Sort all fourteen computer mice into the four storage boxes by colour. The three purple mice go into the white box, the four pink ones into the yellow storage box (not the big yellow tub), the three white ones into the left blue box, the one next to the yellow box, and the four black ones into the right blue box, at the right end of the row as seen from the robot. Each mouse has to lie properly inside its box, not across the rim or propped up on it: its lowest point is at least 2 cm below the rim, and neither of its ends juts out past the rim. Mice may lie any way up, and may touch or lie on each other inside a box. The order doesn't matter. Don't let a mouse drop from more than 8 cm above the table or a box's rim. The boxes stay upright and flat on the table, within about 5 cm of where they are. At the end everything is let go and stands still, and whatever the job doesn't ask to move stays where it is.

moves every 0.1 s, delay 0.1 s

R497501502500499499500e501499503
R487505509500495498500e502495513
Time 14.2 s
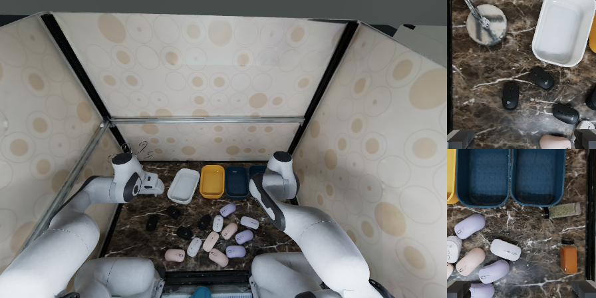C548 R559704359501600498600499503078e561616246 L408704354500600499600500502078e408617240

R472512519500490496500e504490529
R450521529500482493500e504484549
R426534537499475491500e501479572
R404547539498470490500e494479592
R382560534498466491500e482482607
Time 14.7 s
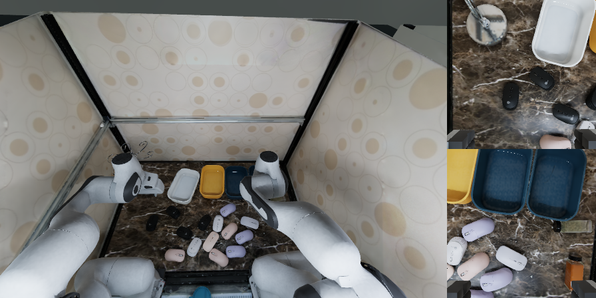C548 R541708365506600504597493524078e561614255 L408704354500600499600500502078e408617240

R409550524497475493500e481488587
R398557512497473495500e470496589
R387564497498470496500e459505587
R411550496499476498500e466506565
R394560477498473499500e455514567
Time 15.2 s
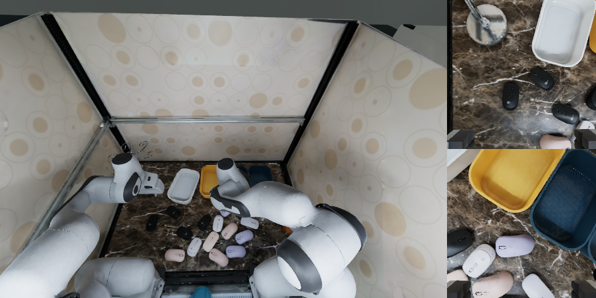C548 R502727367509599506580489558078e553611281 L408704354500600499600500502078e408617240

R387567459497471501500e446521565
R414553466497478501500e457519550
R408560449496477502500e449525548
R413561440495477503500e446529542
R416561432495476504500e444532537
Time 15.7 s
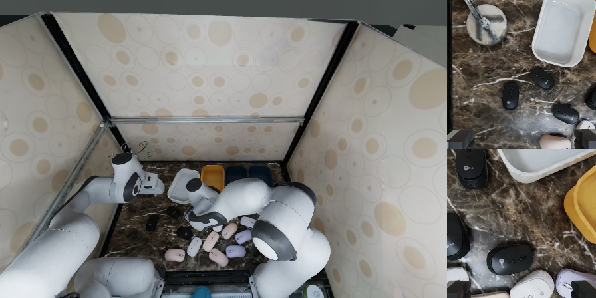C548 R468745350504600505558494581078e538617297 L408704354500600499600500502078e408617240

R427556432495480503500e448532530
R448543449496486502500e459526522
R471528474497493501500e474518516
R486515494499497500500
R494507503
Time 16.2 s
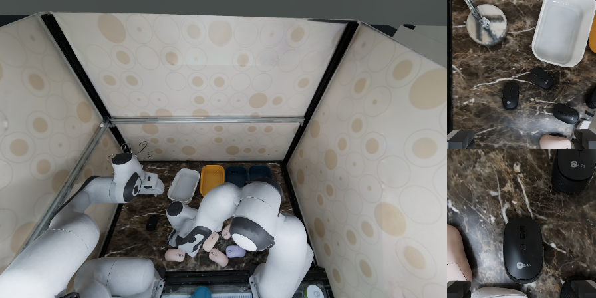C548 R450759330500600499543501590078e525624304 L408704354500600499600500502078e408617240

R497505504
R498505503
R499506502
R499506502
R499506501
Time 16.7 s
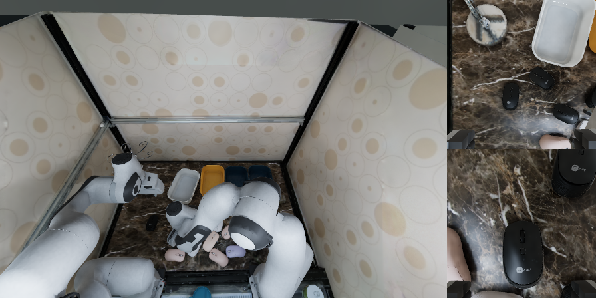C548 R449759331500600500542500591078e524624305 L408704354500600499600500502078e408617240

R499504500
R499502500
hold
hold
hold
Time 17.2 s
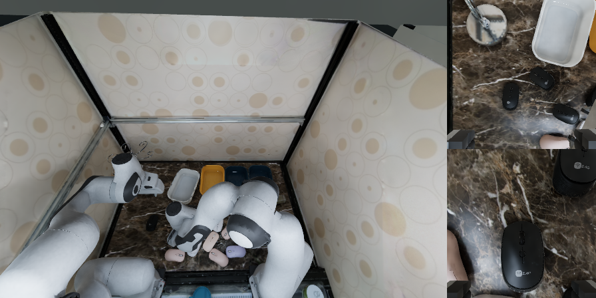C548 R449761331501600500542500591078e523626306 L408704354500600499600500502078e408617240

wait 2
R498510502500499501500
R496521504500497501500
R495532504
R495540503
R497544500
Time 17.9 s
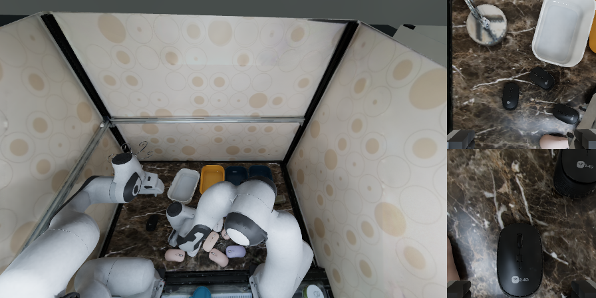C548 R449766332500600500540500592078e520628309 L408704354500600499600500502078e408617240

R498544497
R498531497
R497518498
R496506500
R495500501
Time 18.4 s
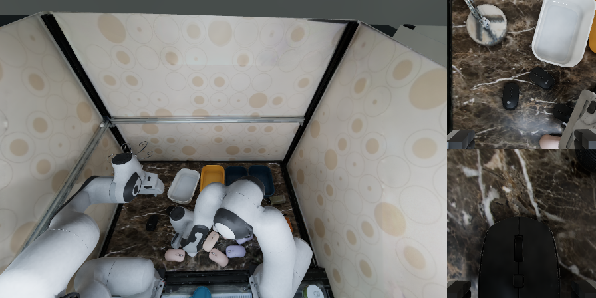C548 R450777332501600498540501592078e514635313 L408704354500600499600500502078e408617240

R496498501
R498499500
hold
hold
hold
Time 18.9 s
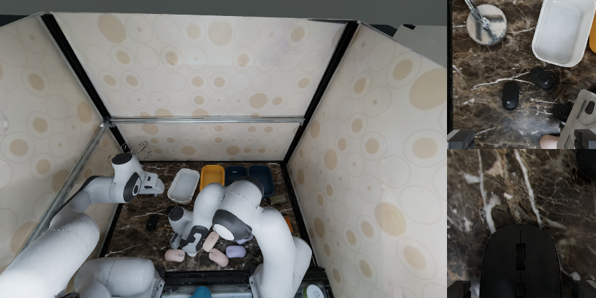C548 R448777332500600500540500592078e514635313 L408704354500600499600500502078e408617240

hold
R501499500500501500460
R501499499500500500460
R501499499500500500460
R501499499500500500460
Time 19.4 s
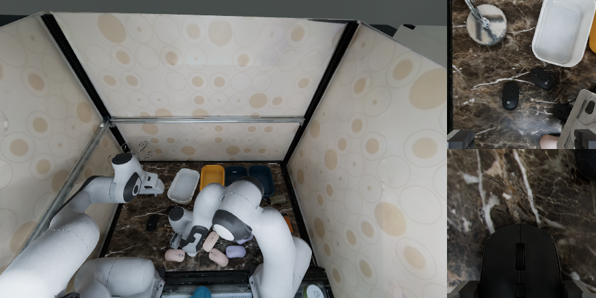C548 R448777332500600500540500592058e514635312 L408704354500600499600500502078e408617240

R501499499500500500460
R501499499500500500460
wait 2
R504485498
R507470497
R510458496
R518451502
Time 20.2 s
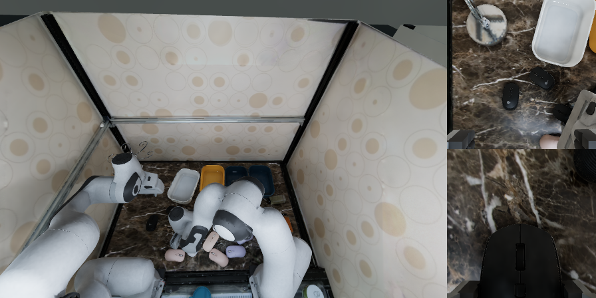C548 R448774332499600500539500592058e516633311 L408704354500600499600500502078e408617240

R527449510499499499490
R528457512
R532470514497497499490
R534481513497497499490
R535490512496496499490
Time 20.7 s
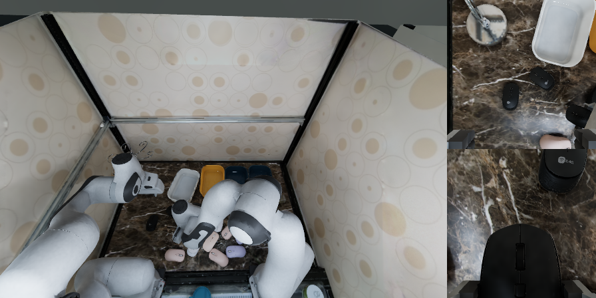C548 R455761337499600502539499592058e526625308 L408704354500600499600500502078e408617240

R535494512496496499490
R538495514496496500490 L513506497500503500500
R541494517496496500490 L527512494500507500500
R536493515497496501490 L531514493500508500500
R538492516498496502490 L540519490500510499500
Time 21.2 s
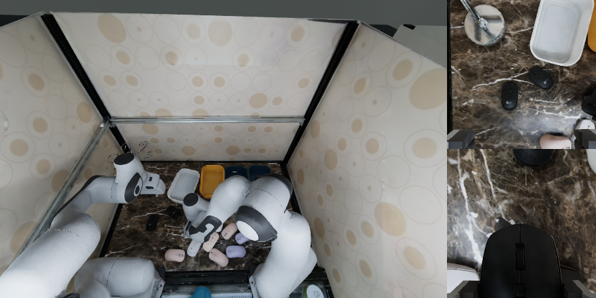C548 R469762344501600499535501594058e532622308 L412705354499600499600501497078e408617240

R539492516498496502490 L543522489500510499500
R534492513498496502490 L538521490500508498500
R537492515497496502490 L540522489500508498500
R538492516497496502490 L542523489500508498500
R533493514498496502490 L538521491499507499500
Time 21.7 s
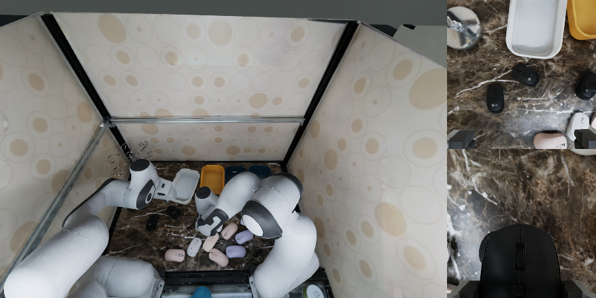C548 R482761351500600497531503595058e538621309 L425710351499600500599501485078e406617240

R536493516498496501490 L541523490499508499500
R538493517498496502490 L543525490499508499500
R533493514498496502490 L539523492498507498500
R536490516498496502490 L541525491498508499500
R537488516498496502490 L543526491498508499500
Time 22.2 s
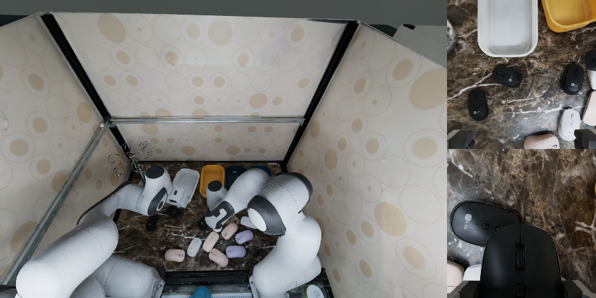C548 R495761358500600496527504596058e543620310 L438715348499600501596502473078e405616243

R532487513498496501490 L538524492498507499500
R533481513498496501490 L541525490498507499500
R534476513497496501490 L543525490498508499500
R529476510497496501490 L539522491498507498500
R533477512497495501490 L542523491498508498500
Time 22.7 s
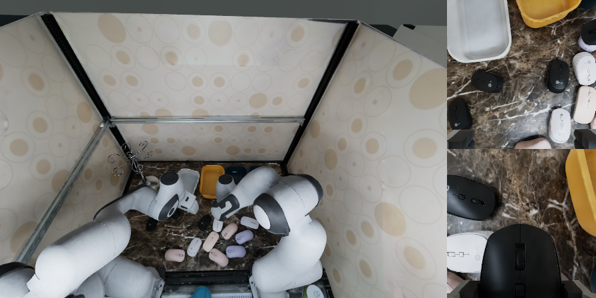C548 R507757366499600495524505597058e548618308 L451722345498600502592502461078e406613250

R536480513497495501490 L544524491497508499500
R532485511497496501490 L540521493497507499500
R535489514497496501490 L544522492497507499500
R537492516497496502490 L547524492497508499500
R532493515497496502490 L542522492497507498500
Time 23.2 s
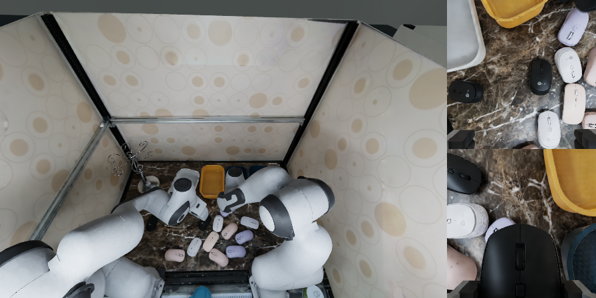C548 R519754371500600494520506598058e552616305 L464727342498600502587503451078e410611259

R535494518497496502490 L545523491497507499500
R536494520496495502490 L546524491497508499500
R530494518496496502490 L541521492497507499500
R532495520496496502490 L544523492497508499500
R534497522496495502490 L545525492498508500500
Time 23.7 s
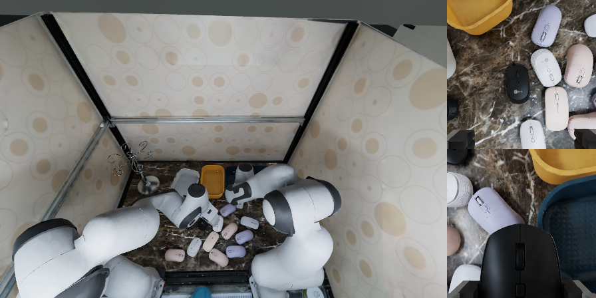C548 R532752378501600493517507598058e555616306 L478733338500600501581501441078e416611269

R529498520496495502490 L540523494498507500500
R533500522496495503490 L542524493498508501500
R535502524496494503490 L545525492498509501500
R530504522496495502490 L540523494499508500500
R533506524495495502490 L543524492499509500500
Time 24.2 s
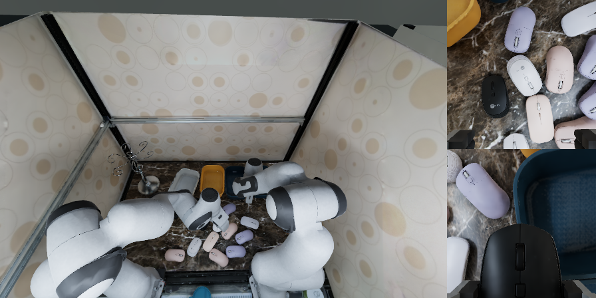C548 R545750384500600492513508599058e558617307 L491739336500600501574501433078e422612280

R535507526495494502490 L545526492499510500500
R531507524496494502490 L540523493498508500500
R535507526496494502490 L543524492498509500500
R537507527496493502490 L545526491498509500500
R533506524496494501490 L540523492499508500500
